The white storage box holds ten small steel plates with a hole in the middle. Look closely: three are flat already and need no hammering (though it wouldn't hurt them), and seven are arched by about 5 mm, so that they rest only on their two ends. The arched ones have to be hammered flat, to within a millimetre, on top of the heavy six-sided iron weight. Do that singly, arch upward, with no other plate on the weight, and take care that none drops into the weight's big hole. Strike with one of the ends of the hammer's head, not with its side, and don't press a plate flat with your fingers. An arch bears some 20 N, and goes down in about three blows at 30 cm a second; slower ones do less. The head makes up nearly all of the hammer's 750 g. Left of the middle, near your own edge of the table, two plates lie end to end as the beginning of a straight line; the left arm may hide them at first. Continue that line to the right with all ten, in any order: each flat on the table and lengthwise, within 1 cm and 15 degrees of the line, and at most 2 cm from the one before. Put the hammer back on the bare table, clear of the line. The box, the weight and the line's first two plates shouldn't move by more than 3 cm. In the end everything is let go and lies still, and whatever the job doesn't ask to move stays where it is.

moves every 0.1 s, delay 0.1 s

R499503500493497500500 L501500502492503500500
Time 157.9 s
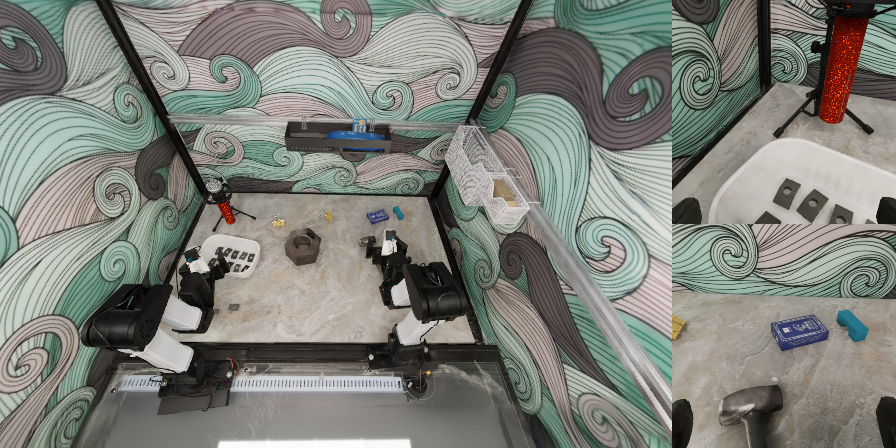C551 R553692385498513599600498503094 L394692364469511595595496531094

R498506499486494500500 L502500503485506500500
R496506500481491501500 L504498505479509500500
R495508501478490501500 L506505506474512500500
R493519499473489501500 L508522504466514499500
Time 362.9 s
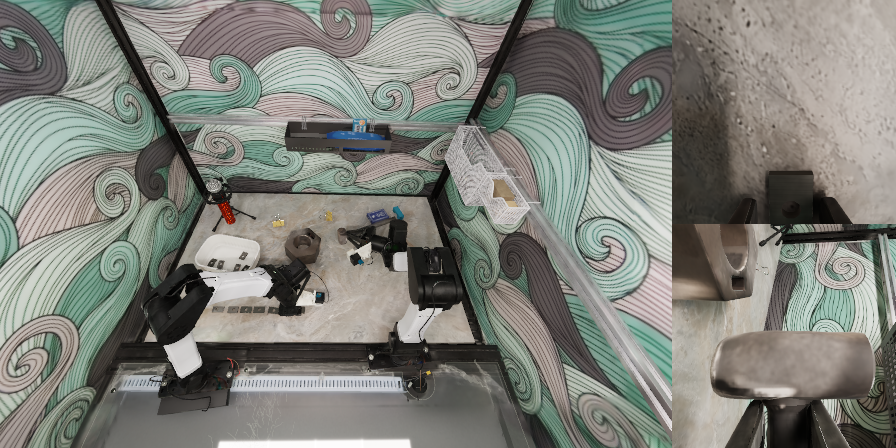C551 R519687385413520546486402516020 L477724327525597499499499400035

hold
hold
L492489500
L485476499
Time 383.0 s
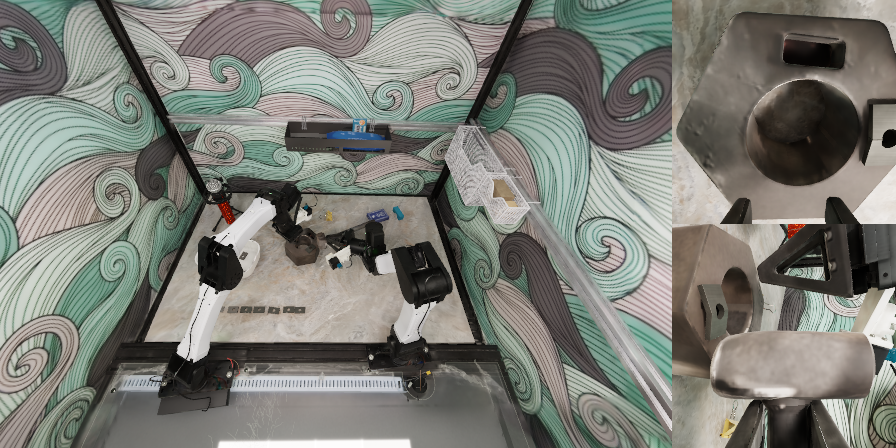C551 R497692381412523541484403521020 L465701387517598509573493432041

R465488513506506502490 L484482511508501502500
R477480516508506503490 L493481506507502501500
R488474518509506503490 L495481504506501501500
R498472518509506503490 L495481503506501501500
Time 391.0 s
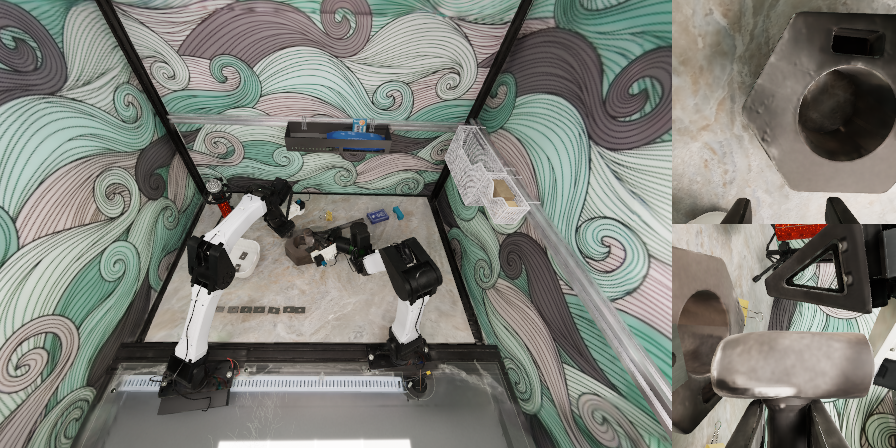C551 R488689384413520546486402516020 L461696390516598515572499431041

R500502500
R500502500
R500503500
R500503500
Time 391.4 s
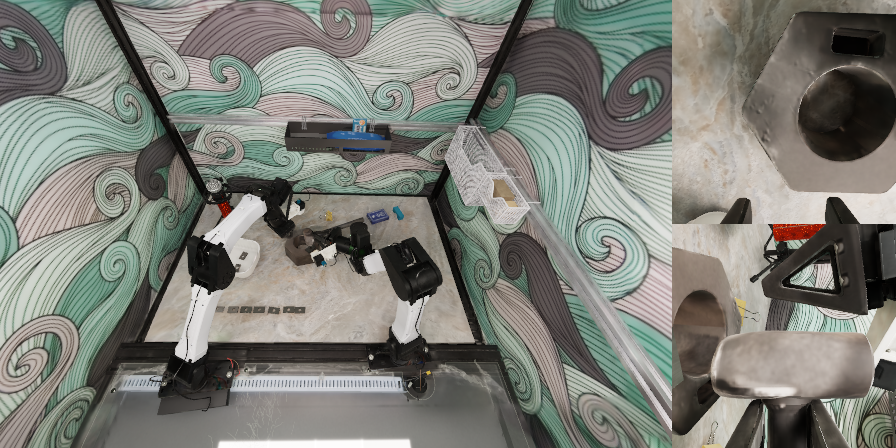C551 R488688384413519546487402515020 L461696390516598515572499431041

R500504500
R501504500
R500504500
R514504501 L513501495501500500492
R528503501 L525502490501500500492
R539503499 L534502485501500500495
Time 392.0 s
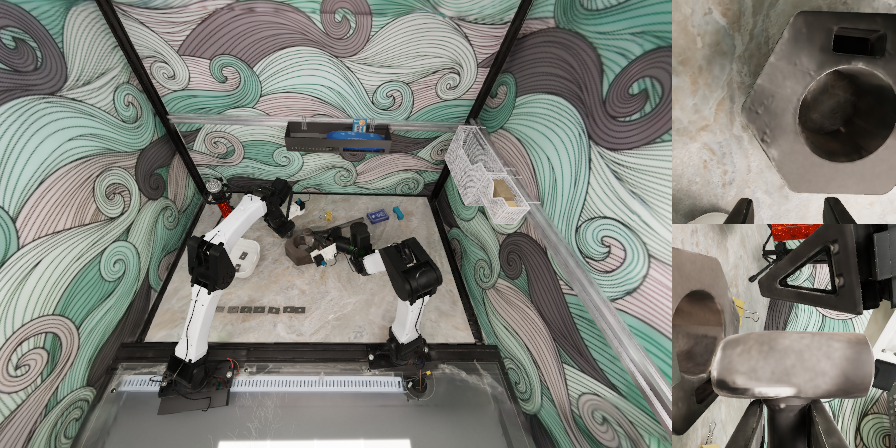C551 R489688384413518545487402515020 L462698389515598514572499431034

R548503498 L541497484
R547501494 L540497485503499499500
R542499489498496499490 L536497487503497500500
R525501485497494499490 L521497493503496500500
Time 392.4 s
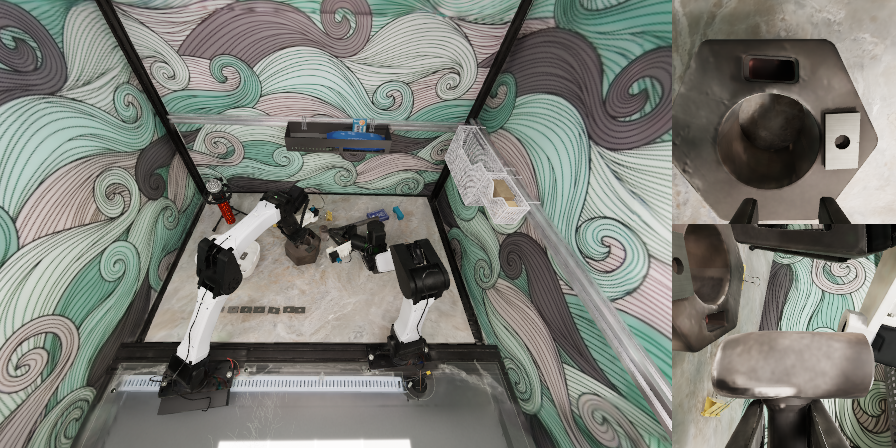C551 R506687388416517551488402513020 L477699382517598514570498428034

R523505483495494499490 L515504496503496500500
R521510483493494499490 L512510499503496500500
R523512483492494499490 L511511498504497501500
R518512484491496500490 L510501502505498500500
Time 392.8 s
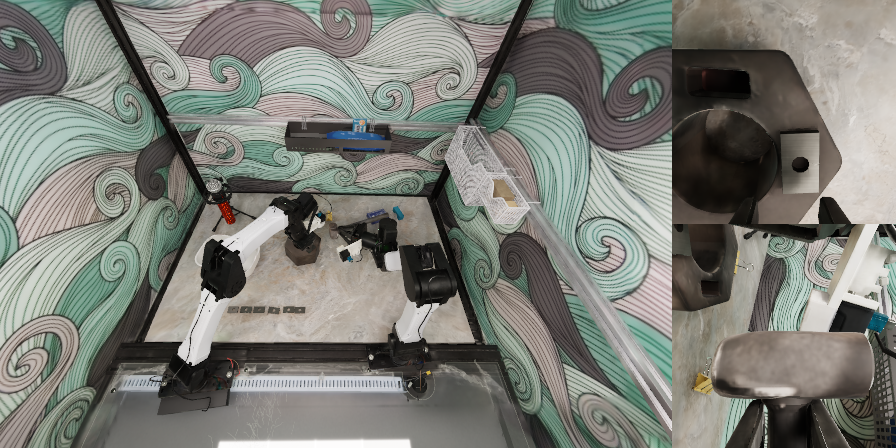C551 R513685388415516550487401509020 L481704380516598513571497430034

R515511485491496500490 L508494503505499499500
R511511484491495500490 L505489505505498499500
R511511483491495501490 L501489505505498500500
R512510485492496501490 L500489504504498500500
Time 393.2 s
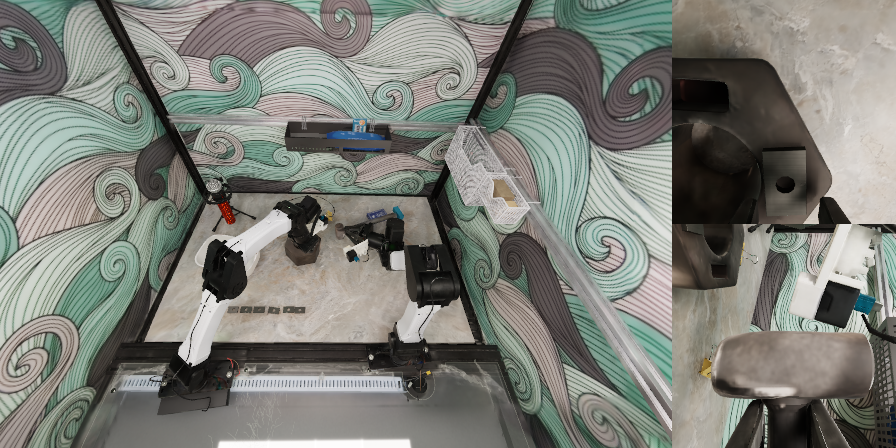C551 R518686388415517550486402510020 L483705379517598514571498430034

R511509486492496501490 L500489504504498500500
R509509485492496501490 L500490503503499500500
R508509484491495501490 L501490502
R507508485491495501490 L501490501
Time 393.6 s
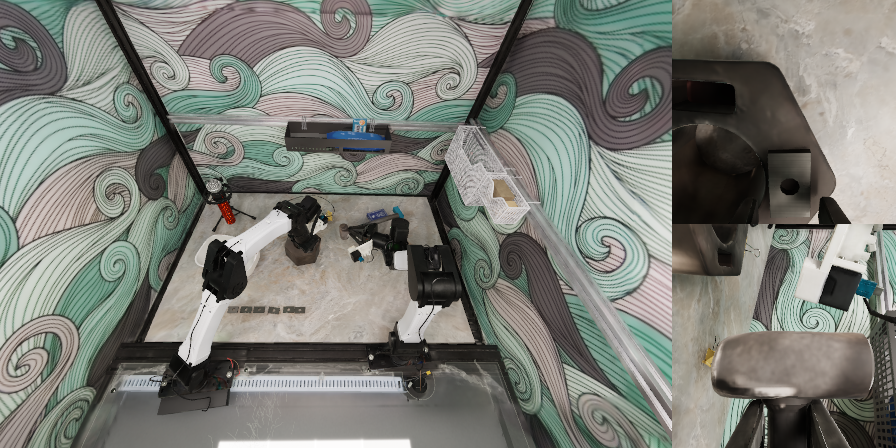C551 R521686388415517550485402509020 L482705380516598515572499431034

R505508485491495502490 L502490501
R502507486491495502490 L502491501
R500506486492495502490 L501494501
R499506486492496502490 L500498500
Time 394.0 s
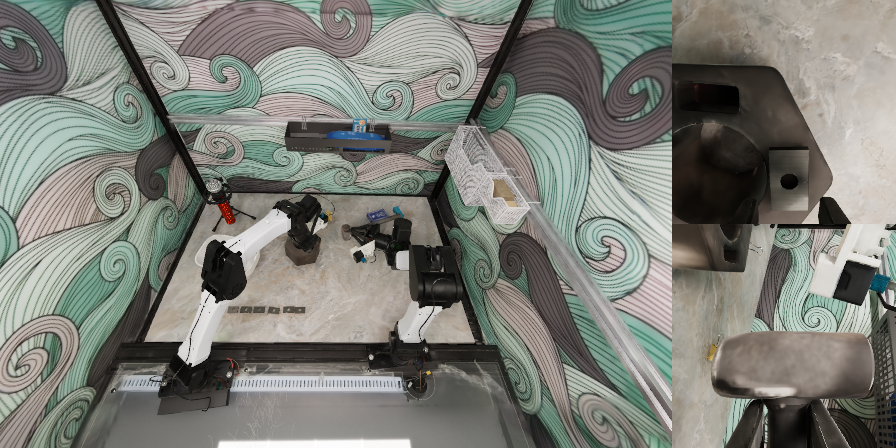C551 R523686388415518550485402509020 L483702380517597517572500431034

R500505487491496502490
R500505487491496502490
R500506488492496502490
R499507491493497502490
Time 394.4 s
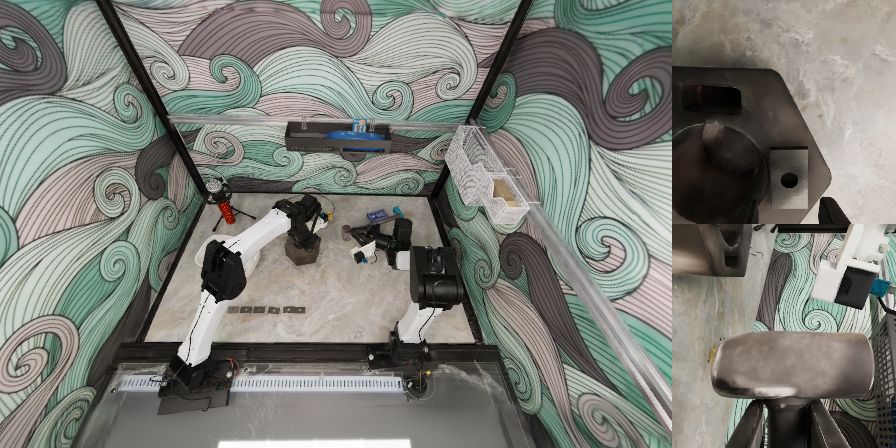C551 R523686386414518548485402511020 L483702380517597517572500431034

R499508493494498501490
R499507495495499501490
R500506497496500500490
R500504498
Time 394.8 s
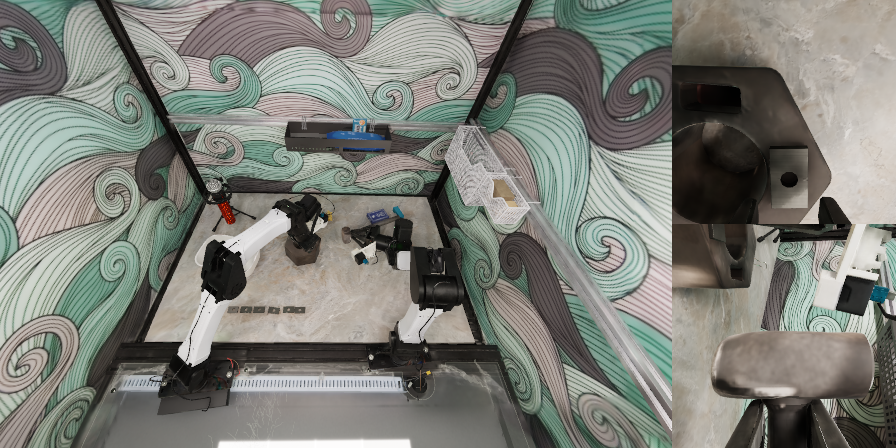C551 R522687385413519546486402515020 L483702380517597517572500431034

R500503499
hold
hold
hold
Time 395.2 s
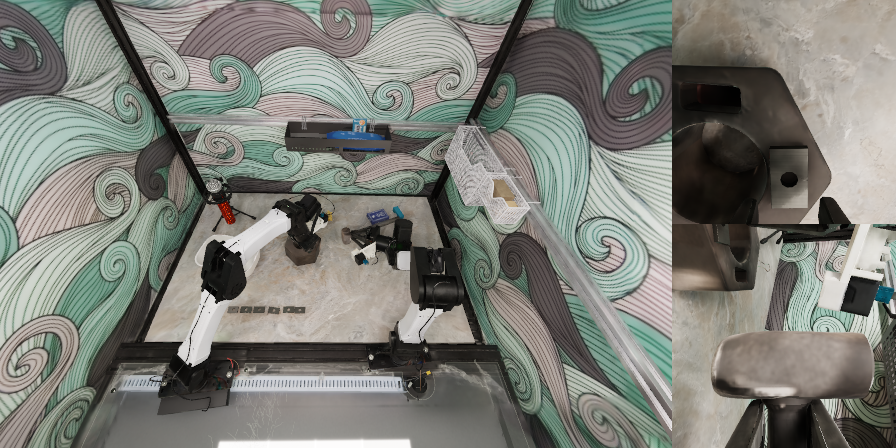C551 R522687384413520545486402517020 L483702380517597517572500431034

L501505501
L503508502500499500500
L504511503
L504512503
L504515503
L503519502
L503522501
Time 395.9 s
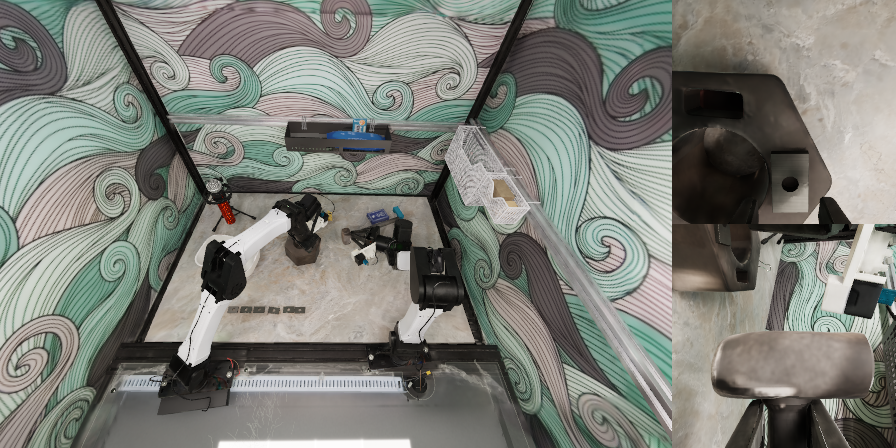C551 R522688384413520545486402517020 L484702381518597519572500431034

L502522500
L502519500
L502516500
L501516499
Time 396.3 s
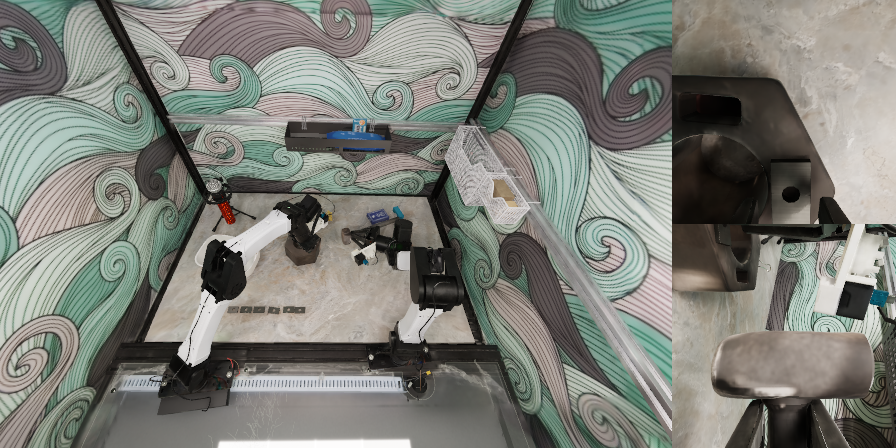C551 R522688384413520545486402517020 L484704381518597519572500431034

L501515499
L501515499
L501513499
L501512499
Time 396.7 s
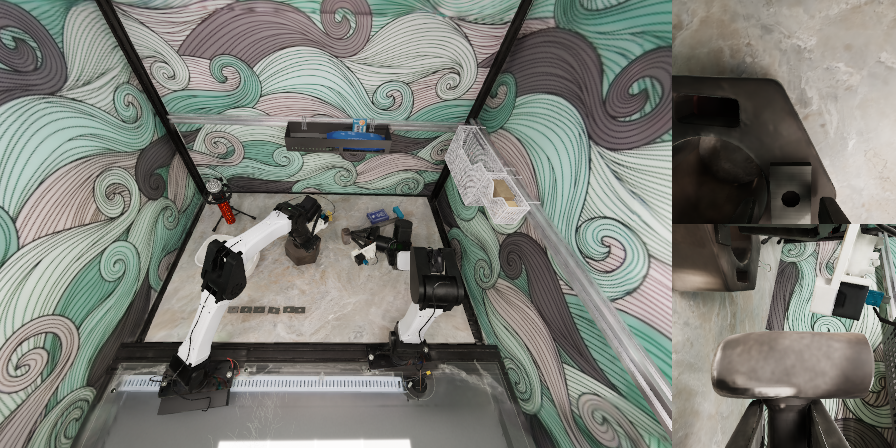C551 R522688384413520545486402517020 L484705381518597519572500431034

L500512499
L500510499
L499507499
L499502500
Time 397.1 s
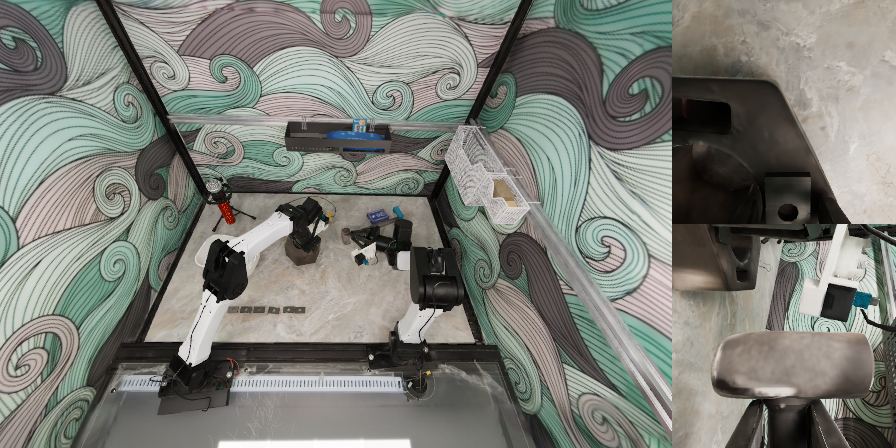C551 R522688385413520545486402517020 L484707381517597518573500431034

L500501500
hold
L500501500500499500479
L500501500500499500479
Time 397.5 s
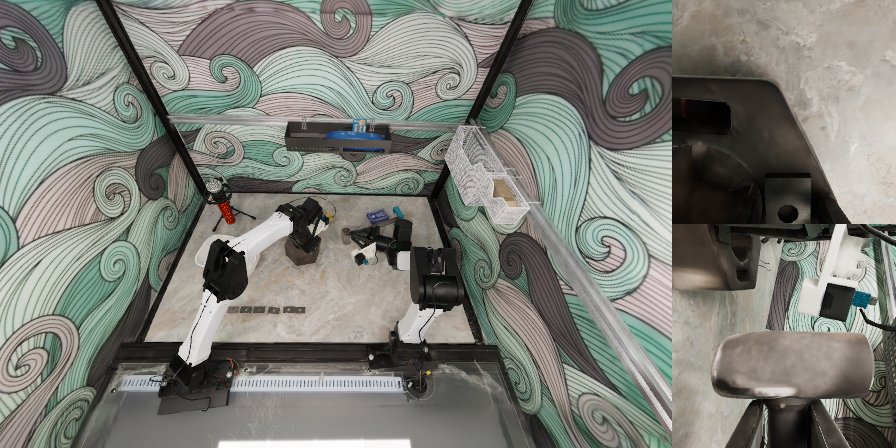C551 R522688385413520546486402517020 L484707381517597518573500431025

L499501500500499500488
L498502499499500501492
L498502499499500501492
L498502499499500501492
L499489494499505501490
L500476488499511501490
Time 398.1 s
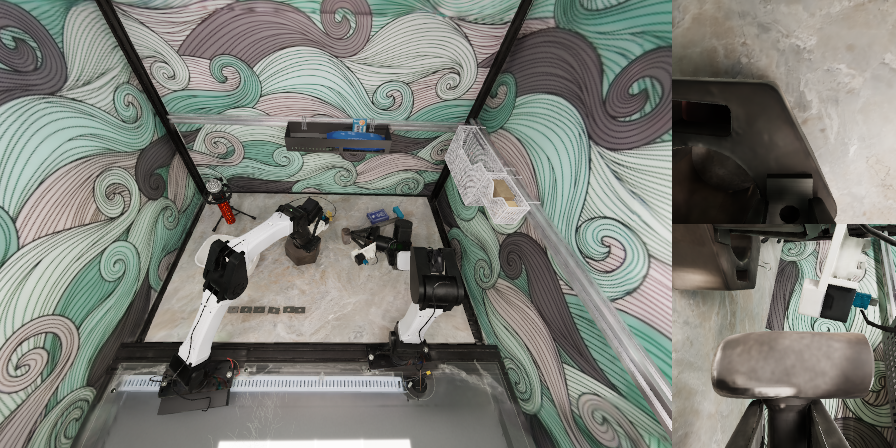C551 R522687385413520546486402516020 L485707381517597518573500432022

L502478476500516500490
L505482465501520499490
L507485456502522497490
L511486450501524497490
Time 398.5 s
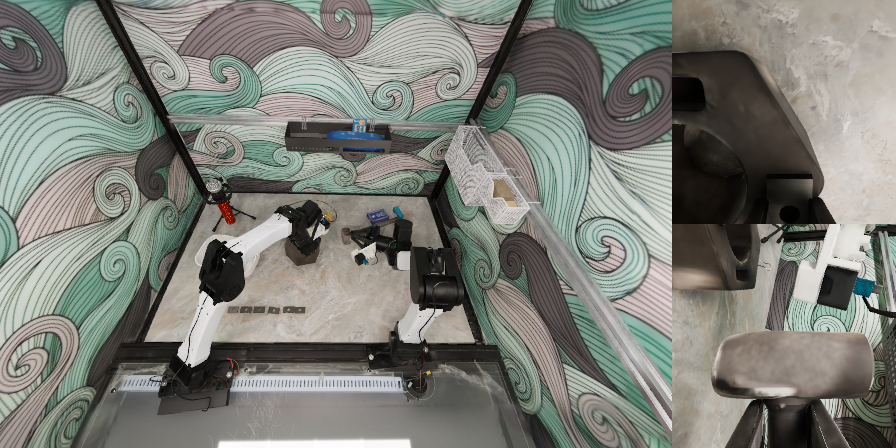C551 R522687385413520546486402516020 L483707373515598514563501423022

L514488453502524496490
L514490455502524495490
L514487460504523493490
L515481464505523491490
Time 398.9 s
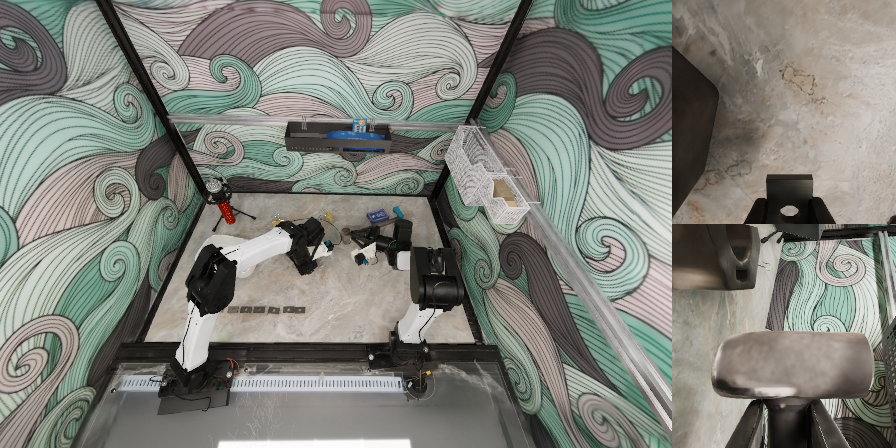C551 R522687385413520546486402516020 L483712355514599505545498411022

L516478466506523490490
L517479464506523490490
L516482462505523491490
L516484461504522491490
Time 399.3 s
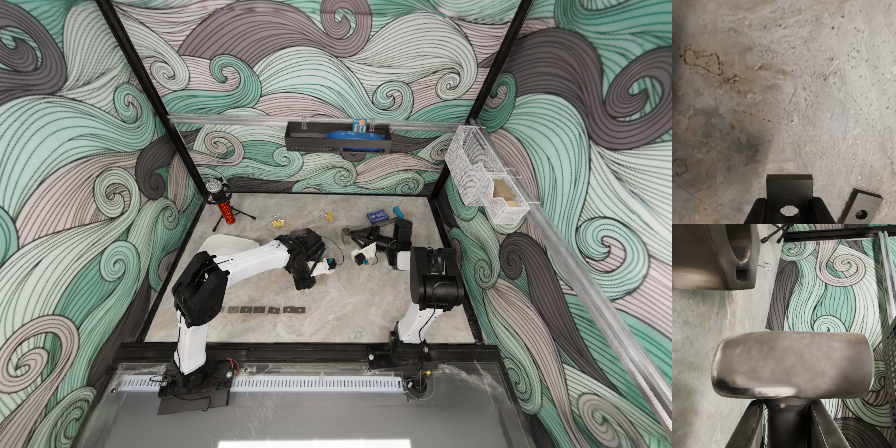C551 R522687385413520546486402516020 L485713342517599502526498403022

L516487463503523491490
L515490463503523491490
L514498473503518492490
L513503482503513492490
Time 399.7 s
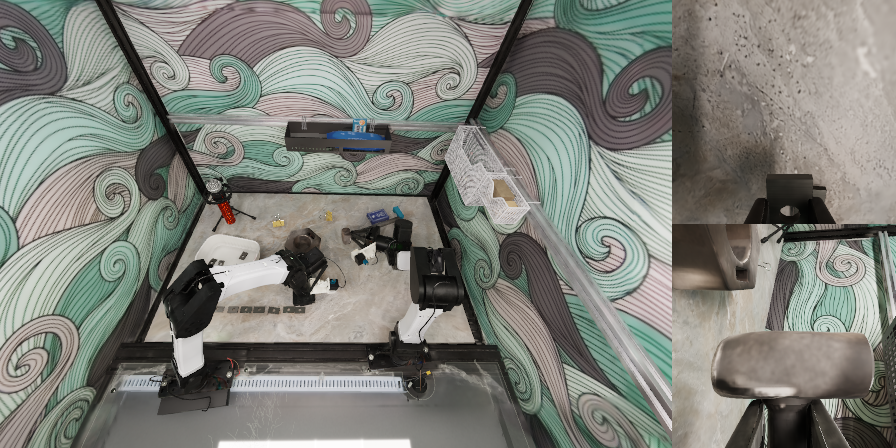C551 R522687385413520546486402516020 L486716329517598498506497400022

L513504492503508491490
L512503499503505491490
L512501501503504492490
L513500502503504492490
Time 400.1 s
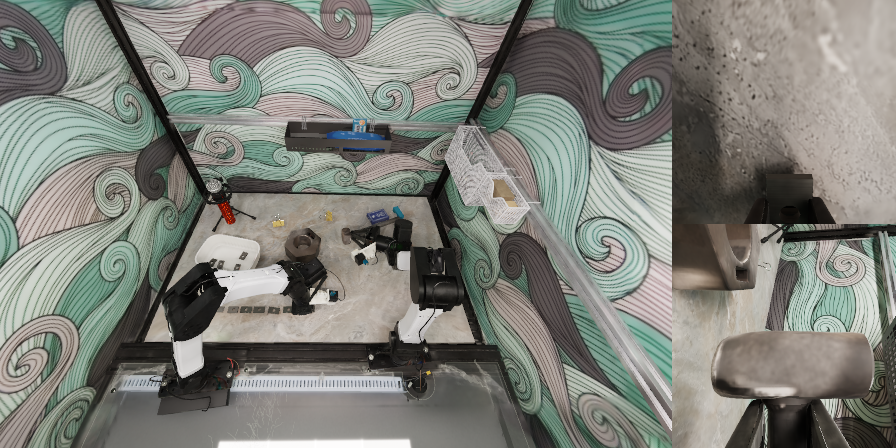C551 R522687385413520546486402516020 L486721326519598499502498400022

L512498501502503493490
L510499500501503495490
L509500500500503495490
L508502499500503496490
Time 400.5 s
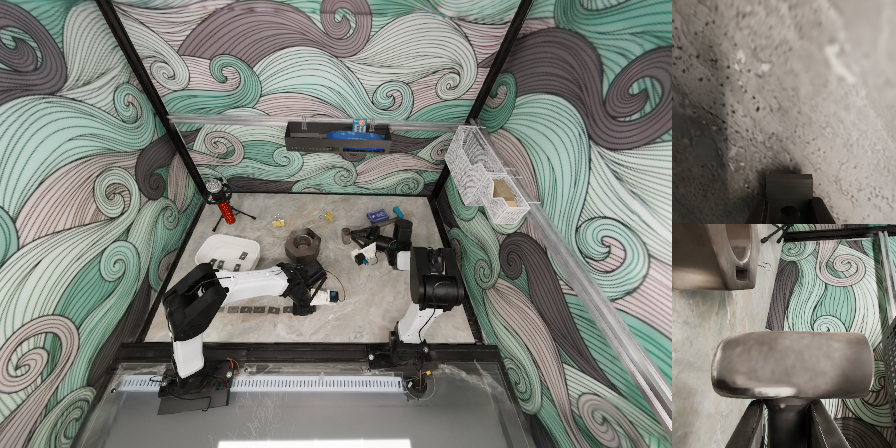C551 R522687385413520546486402516020 L487723327522598500502500400022

L507500499500503496490
L507500499500503496490
L508500499500503496490
L507499499500503496490
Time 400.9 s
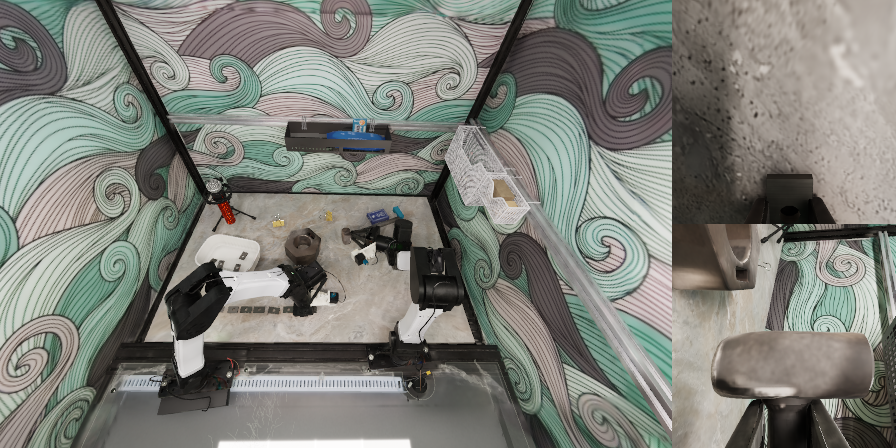C551 R522687385413520546486402516020 L487725327522598501502500400022

L506499498499503497490
L505499497499503497490
L505499497499503497490
L505499497499503497490
L504499497499503498490
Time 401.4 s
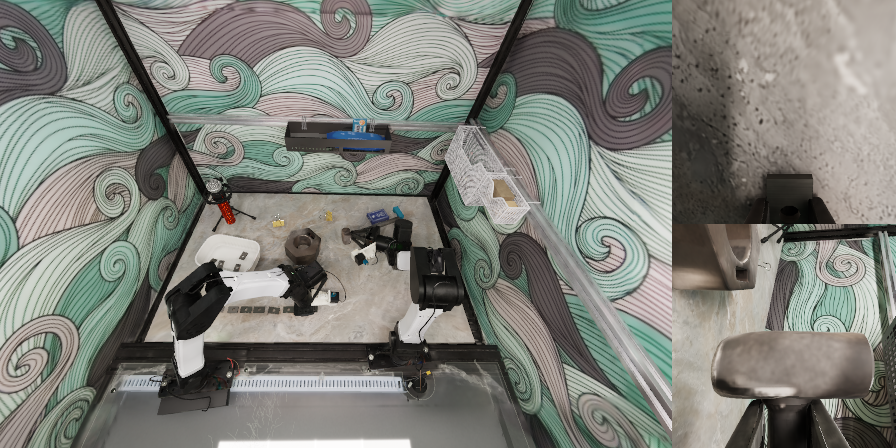C551 R522687385413520546486402516020 L488725328523597501502501400022

L503499497499503498490
L502499497
L501499498
L501499498
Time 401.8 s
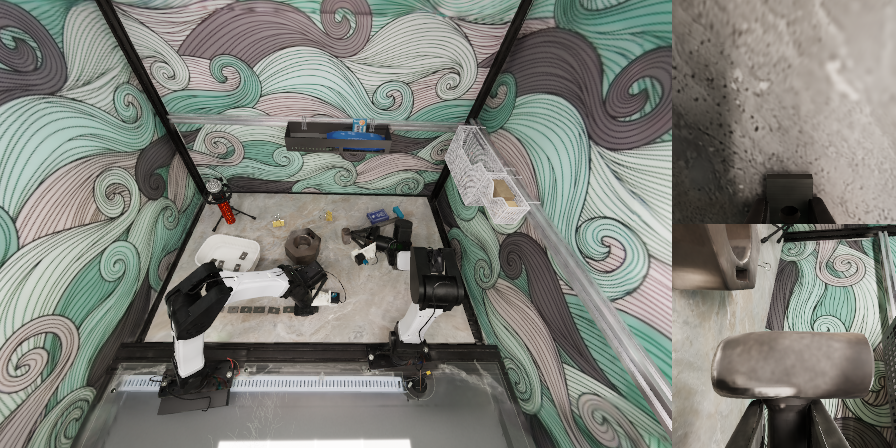C551 R522687385413520546486402516020 L489725327525597500499500400022

L500500499
hold
L499500499500500500514
L499500499500499500514
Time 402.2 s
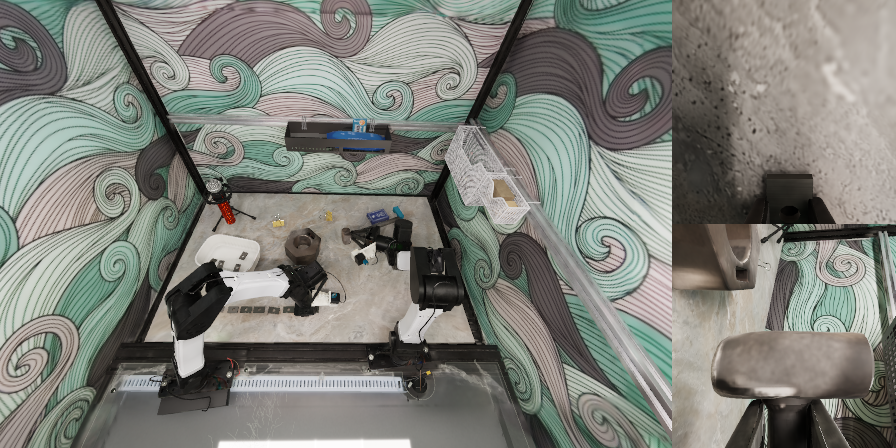C551 R522687385413520546486402516020 L489725327525597500499500400024

L500499500500500500511
L500499502
L499499502
L499499502
L496482504500498501500
L492466505500497501500
L482460511501492501500
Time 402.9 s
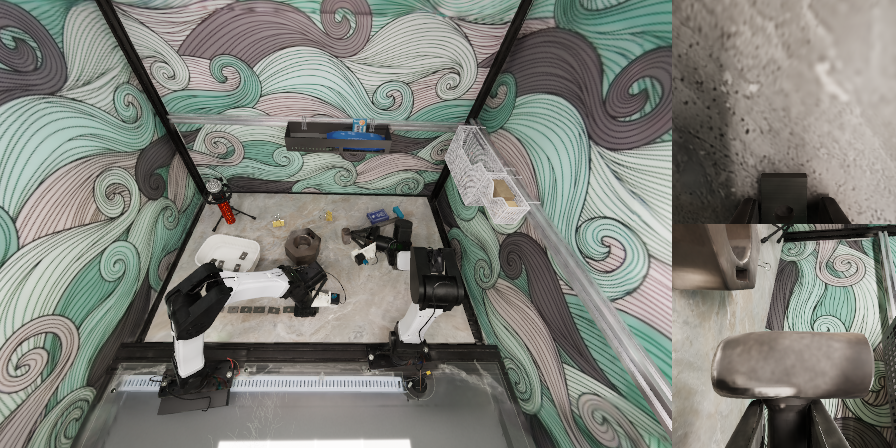C551 R522687385413520546486402516020 L488724325523597497499497400034

L476455518503489500500
L468458524503485500500
L464464524503484502500
L462468522502483503500
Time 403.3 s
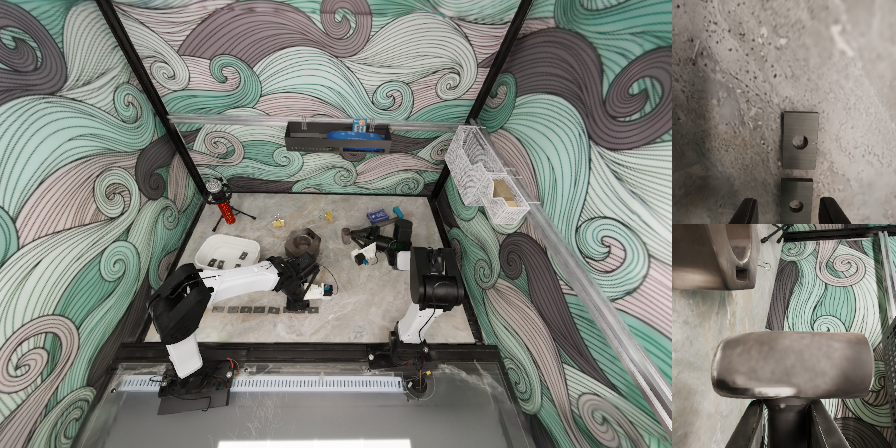C551 R522687385413520546486402516020 L480714330523597500509498400034

L462469520502484503500
L461469521503483503500
L460469521503483503500
L460472521503483503495
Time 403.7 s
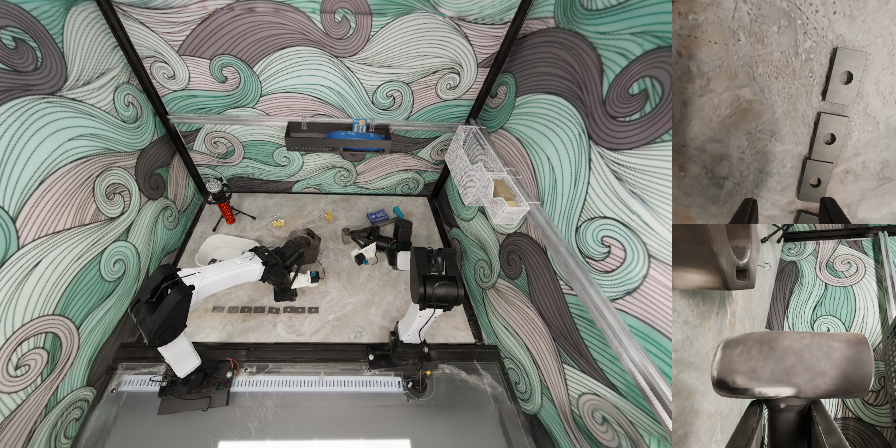C551 R522687385413520546486402516020 L469709336519598503524498403034

L459475522503484503495
L459479523503484503500
L458481524504484503500
L458483524504484503500
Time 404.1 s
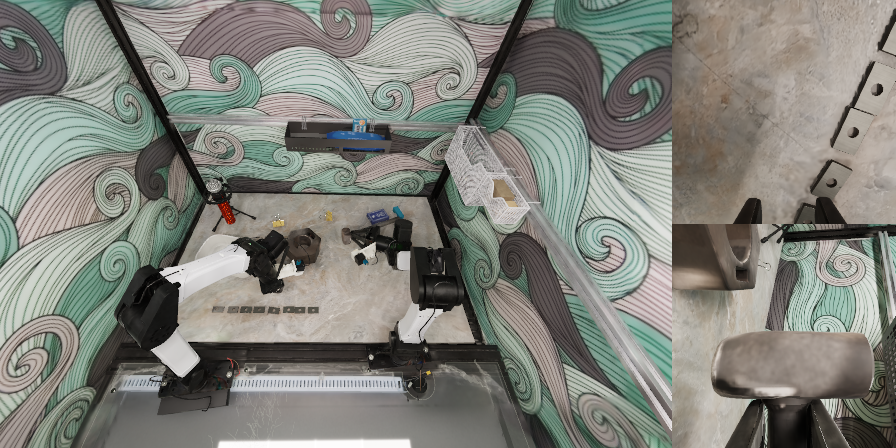C551 R522687385413520546486402516020 L456706341515599504539498408030

L458484524505484503500
L458485523505485503500
L458485523505485503500
L458485523505485504500
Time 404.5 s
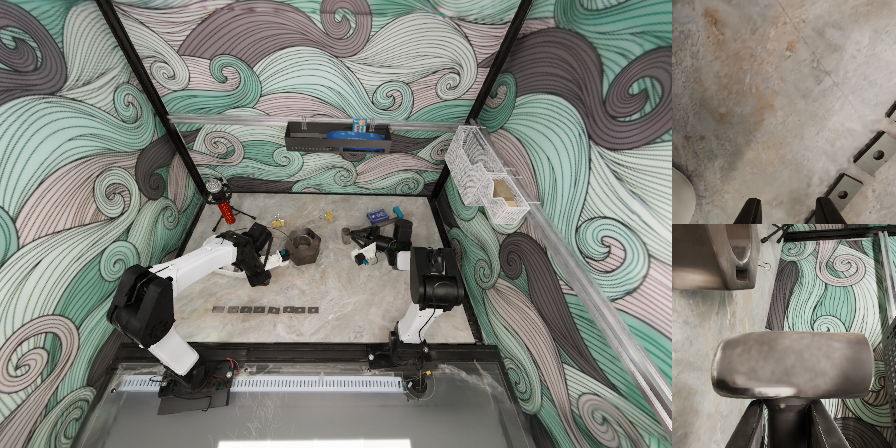C551 R522687385413520546486402516020 L443706347512599506553499415030

L457485523504485504500
L457485524504486504500
L457486525504486504500
L457490524503486505500
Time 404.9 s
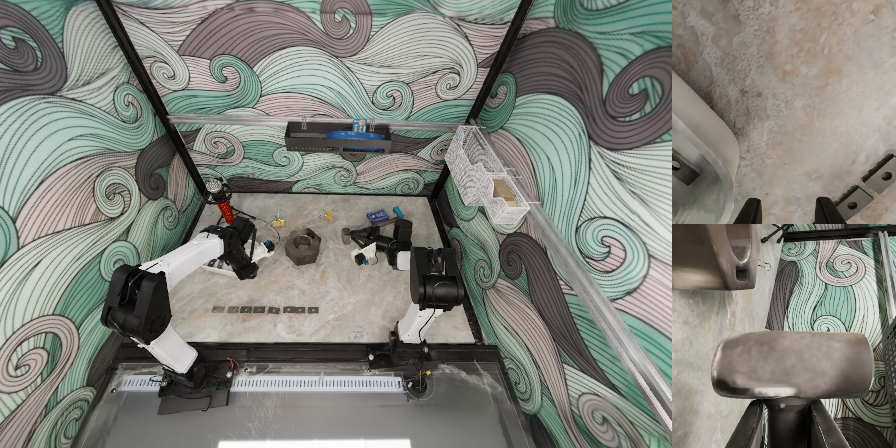C551 R522687385413520546486402516020 L430704353508599510566502425030

L457493522502486505500
L456494522502486505500
L455493522502486505500
L455492523502486505500
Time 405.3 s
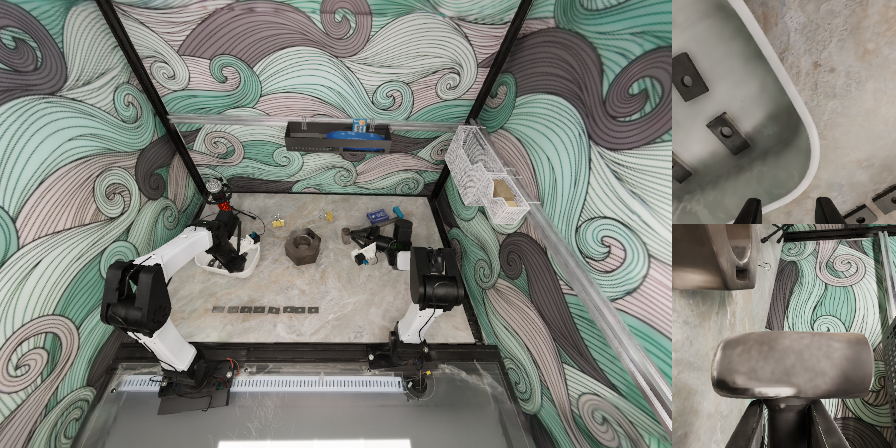C551 R522687385413520546486402516020 L418704359504599511576504435030

L455492522502486506500
L455492521502486506500
L455492521501486506500
L454492521501485505500
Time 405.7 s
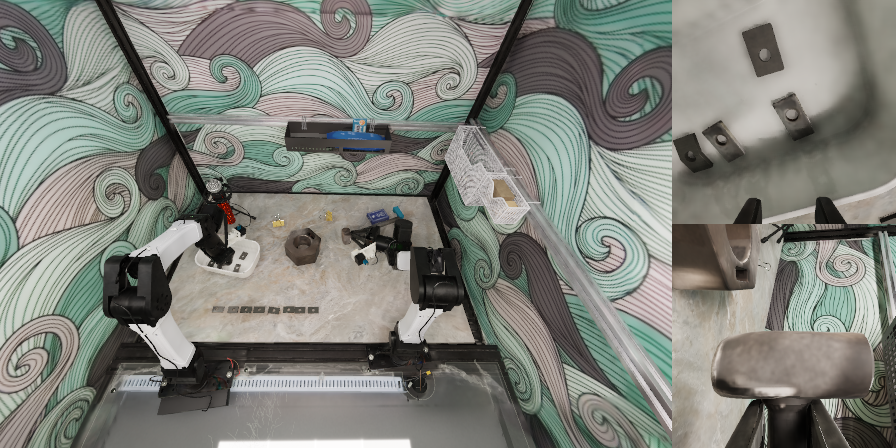C551 R522687385413520546486402516020 L405704365499599511583507445030

L454492521501484505500
L454496518501483505500
L455498517501483506500
L467498512500487505500
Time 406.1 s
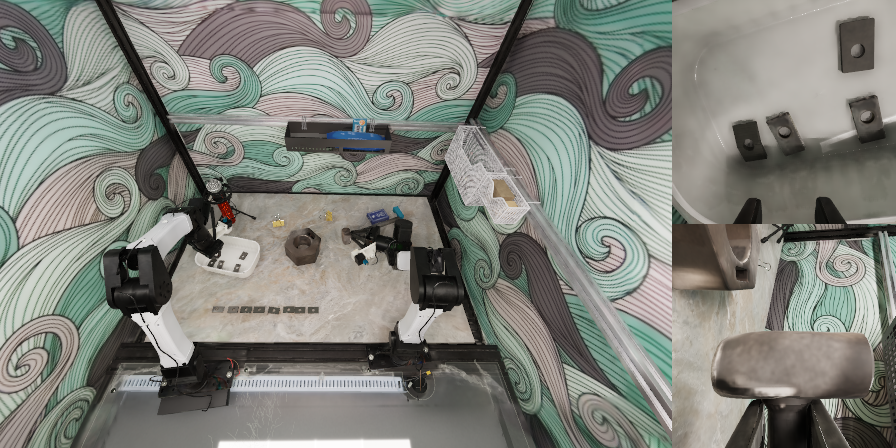C551 R522687385413520546486402516020 L393705372494599511590510458030

L476506509500487505500
L483511506501487505500
L485515506502486505500
L487517504502488504500
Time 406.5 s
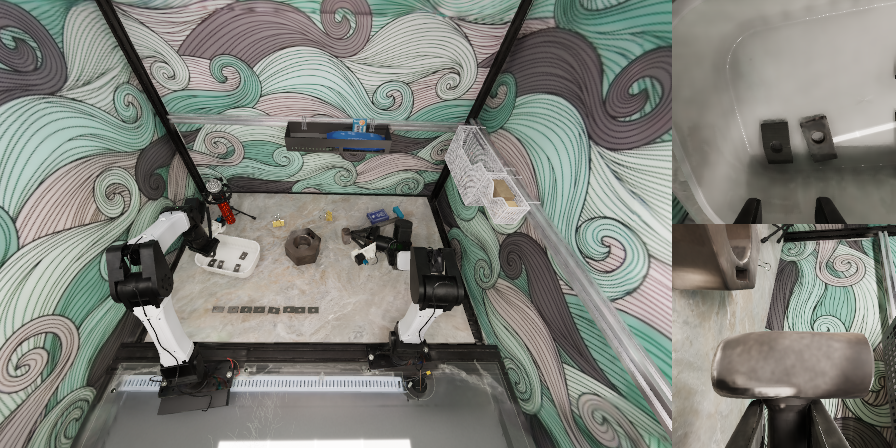C551 R522687385413520546486402516020 L389709373492599509593511466030

L489516504502490504500
L490512503501492504500
L490509504502493503500
L491508504502494503500
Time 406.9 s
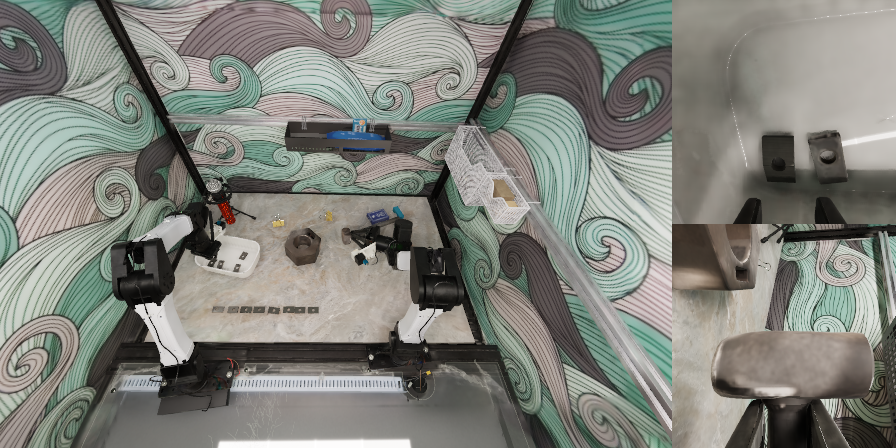C551 R522687385413520546486402516020 L388714374490599509595512471030

L492508503502495503500
L492508502501495503500
L491508502501495503500
L492505502501495503500
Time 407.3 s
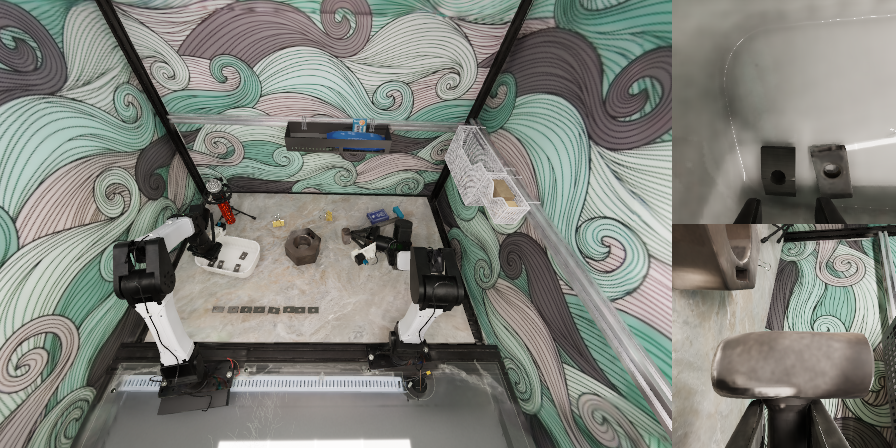C551 R522687385413520546486402516020 L388716374490599509596512473030

L492502502501496503500
L492500502501496503500
L492499501501497503500
L492499501500497503500
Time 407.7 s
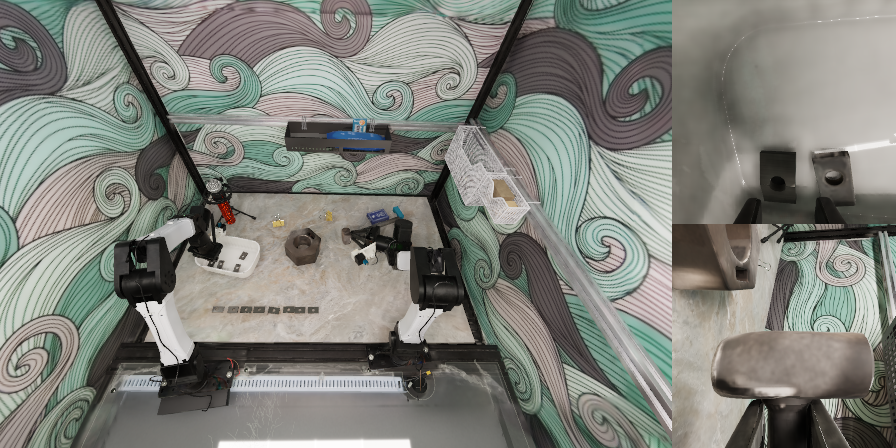C551 R522687385413520546486402516020 L388717374489599509596513474030

L493499500500497503500
L493499501500497502500
L495498501
L496498502
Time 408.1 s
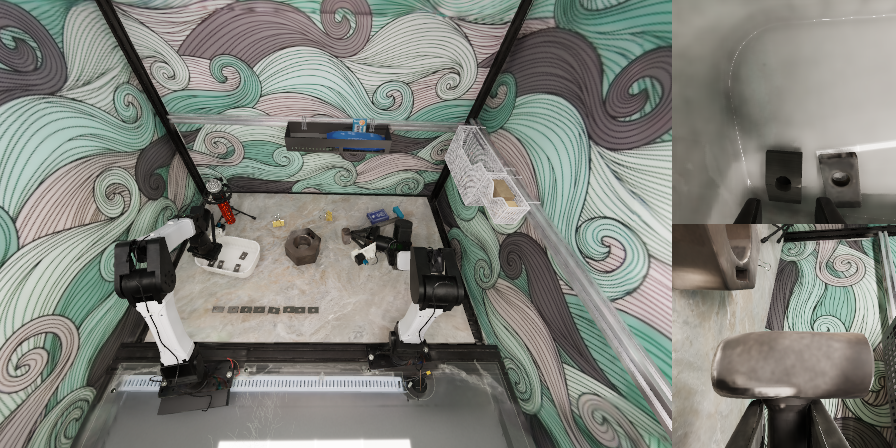C551 R522687385413520546486402516020 L387718374487599509596515476030

L497498502
L499498502
L500498503
L500498503
